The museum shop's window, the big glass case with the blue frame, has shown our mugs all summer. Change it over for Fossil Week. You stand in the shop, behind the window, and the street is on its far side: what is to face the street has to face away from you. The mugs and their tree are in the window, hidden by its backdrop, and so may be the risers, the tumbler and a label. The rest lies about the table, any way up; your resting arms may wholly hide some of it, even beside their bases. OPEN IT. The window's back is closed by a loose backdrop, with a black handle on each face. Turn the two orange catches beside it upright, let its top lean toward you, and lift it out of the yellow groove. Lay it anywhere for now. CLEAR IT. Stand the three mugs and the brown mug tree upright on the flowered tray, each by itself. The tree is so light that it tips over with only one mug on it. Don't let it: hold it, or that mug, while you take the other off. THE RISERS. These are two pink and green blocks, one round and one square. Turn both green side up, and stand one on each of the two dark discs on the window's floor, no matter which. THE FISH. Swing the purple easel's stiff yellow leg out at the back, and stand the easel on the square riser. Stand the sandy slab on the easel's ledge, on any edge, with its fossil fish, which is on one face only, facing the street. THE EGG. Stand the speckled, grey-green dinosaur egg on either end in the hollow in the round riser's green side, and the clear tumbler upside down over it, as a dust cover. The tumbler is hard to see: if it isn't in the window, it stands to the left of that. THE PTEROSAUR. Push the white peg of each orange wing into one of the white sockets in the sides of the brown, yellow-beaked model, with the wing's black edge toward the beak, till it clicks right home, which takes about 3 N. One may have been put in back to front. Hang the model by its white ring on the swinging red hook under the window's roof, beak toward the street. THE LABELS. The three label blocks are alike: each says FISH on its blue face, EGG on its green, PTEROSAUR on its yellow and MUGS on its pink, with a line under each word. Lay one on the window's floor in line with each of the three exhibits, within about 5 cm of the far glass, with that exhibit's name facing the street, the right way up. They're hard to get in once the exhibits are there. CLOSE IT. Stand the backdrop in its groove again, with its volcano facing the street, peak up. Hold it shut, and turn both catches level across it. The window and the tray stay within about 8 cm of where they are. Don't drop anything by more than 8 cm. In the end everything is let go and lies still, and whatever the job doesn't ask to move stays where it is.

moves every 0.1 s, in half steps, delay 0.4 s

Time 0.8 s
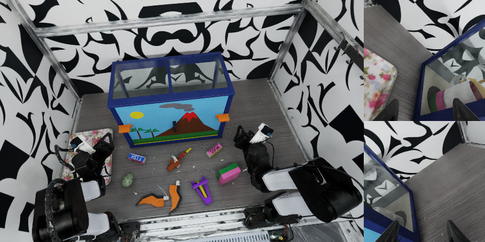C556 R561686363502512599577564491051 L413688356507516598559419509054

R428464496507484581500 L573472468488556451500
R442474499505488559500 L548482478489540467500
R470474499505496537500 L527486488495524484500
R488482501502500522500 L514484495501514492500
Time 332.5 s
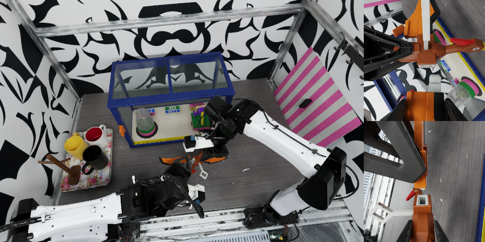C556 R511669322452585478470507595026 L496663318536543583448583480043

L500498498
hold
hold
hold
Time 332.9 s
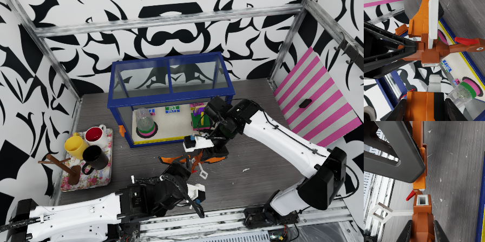C556 R511669322452585479470507595026 L496662318537541583450584480043

L504502498
L508504499498500500490
L512508501498496498490
L516514501496494498490
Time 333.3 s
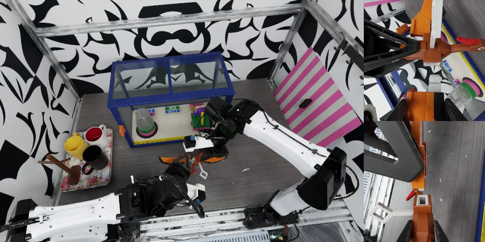C556 R511669322452585479470507595026 L496662318537541583451585480043

L518520504498494500490
L518520506498494500490
L515514507
L515512507
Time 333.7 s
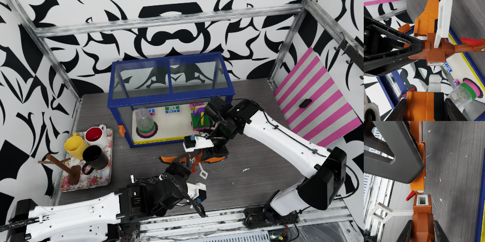C556 R511669322452585479470507595026 L497661318537541583453585478043

L513508507
L509508507
L508508505
L506506505
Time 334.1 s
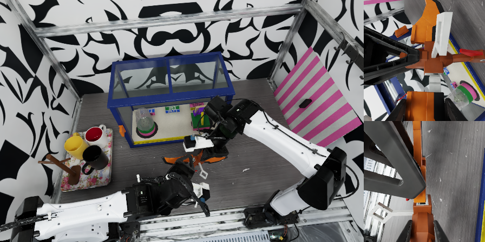C556 R511669322452585479470507595026 L499664319536543583453585476043

L506506503
L506508503
L506508503
L504506502
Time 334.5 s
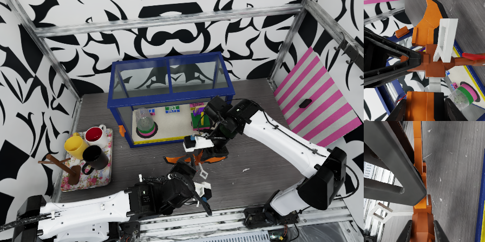C556 R511669322452585479470507595026 L500664319536542583454586477043

hold
hold
hold
L502504502
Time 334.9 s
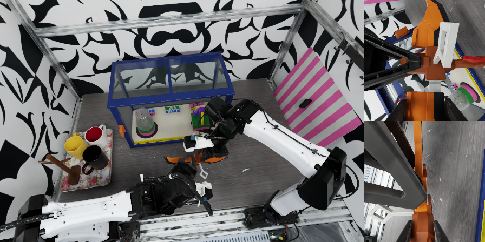C556 R511669322452585479470507595026 L501665319536542583454585477043

L504506502
L512510505
L516512505
L520512506500500500490
L522512504
R498498496 L518510504
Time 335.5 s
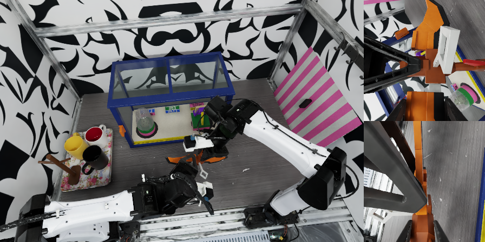C556 R511669322452585479470507595026 L502665320536542584454586477043

R498496496 L516508501
R496496496 L512508499
R496496496 L512506497496506498490
R494496495 L510506497496506498490
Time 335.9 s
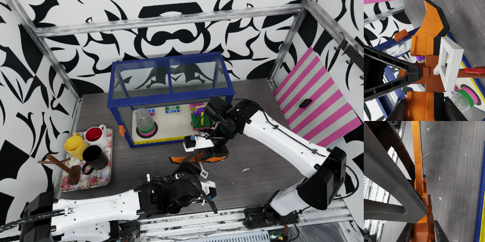C556 R512669323453586480471507595026 L504667321534541584454586477043

R495496494 L510506495496506498490
R495496494 L510506497496506498490
R495496494 L510506497496506498490
R497496494 L508506497
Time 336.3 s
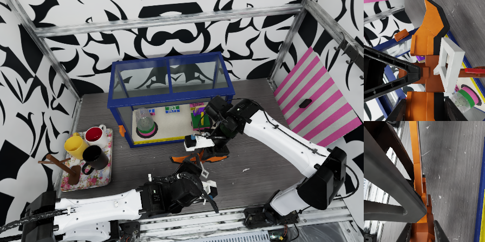C556 R512670323453586480471507596026 L505667321534541585454586477043

R497496494 L508506497
R497496494 L508506497
R494496495 L508504497
R494496495 L506504497
R492496495 L506504499
R492496495 L506504499
R492496495 L506504499
R492496495 L504504498
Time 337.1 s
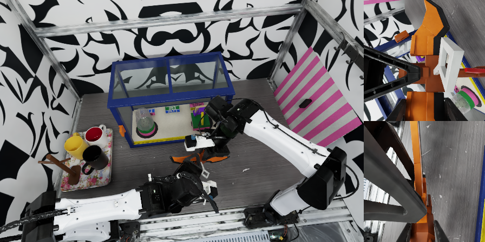C556 R513670323454586480472507596026 L505667321535541584454586477043

R492496495 L504504498
R492496495 L504504498
R492494495499498506490 L504504496
R492496495499498506490 L504504496
R492496495 L504504496
R492496495 L502502498
R492496495 L500500500500500500490
R492496495 L500500500500500500519
R494496495 L502500500500500500519
R494496495 L502500500500500500517
R509506507 L494500499
R511506509505502494490 L494500499
R509504509505502494490 L494500499
R509504509503502494490 L489496489
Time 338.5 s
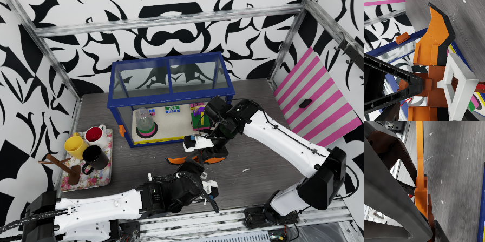C556 R511669321450584477469508595026 L506667321536542583455586476060

R509504509503502494490 L484492477
R509504509503502494490 L477484462
R507504509505502494490 L470478451
R507504509504502496490 L468474457
R507504509504502496490 L466472471502494502500
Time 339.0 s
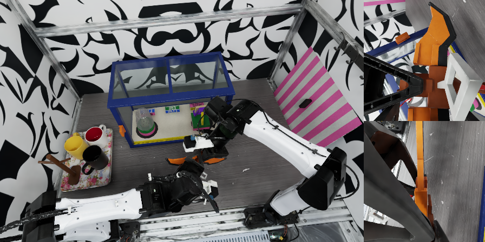C556 R511669321450584477469508595026 L506667321536542583455586476060

R508504505503502494490 L466476493504490502500
R508504503503500494490 L468482501506488505500
R508504503 L469484505506488505500
R506502501 L471482506506490503500
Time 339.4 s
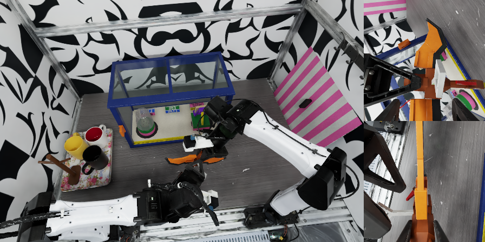C556 R510668321450583478469507595026 L506666312540543581454586477060

R504500500 L473482506506490503500
L475482506506490503500
L480484504506492501500
L486488503504494500500
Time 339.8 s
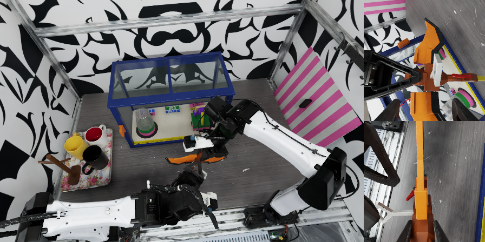C556 R511669322451585479469506595026 L505666312539544581454585476060

L490496503
L496500502
hold
hold
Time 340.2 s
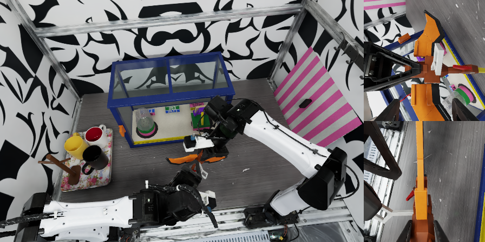C556 R511669322452585479469506595026 L502663312536542583455586477060

hold
hold
R484508523506526499490 L480512478478510496500
R470516546512550495490 L458524456459520492500
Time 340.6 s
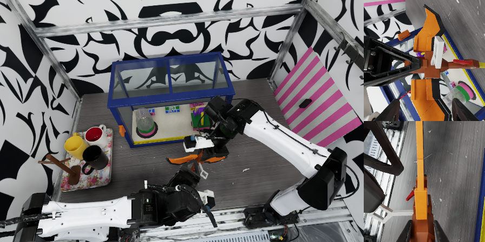C556 R511669322452585479469506595026 L502663313535542584454586477060

R448518566518582502490 L410528428430522478500
R435512577521604510490 L374538407408522468500
R426500584520620526490 L353552435403492461500
R421488596523628540490 L352562465403464461500
R423484598519630554490 L370564499411438462500
R425480596519628564490 L386558514417424461500
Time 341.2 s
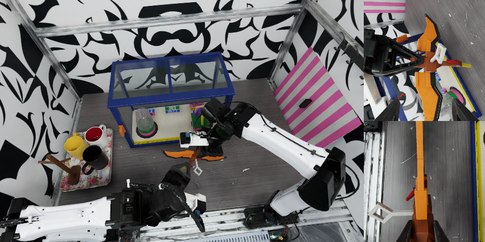C556 R507673327453588497497502600026 L490659306549552570466585460060

R434474593517624578490 L400540517430418452500
R438470587517622586490 L410522516441416445500
R449472580514616594490 L418510515453416438500
R458470573513610602490 L422506515461414436500
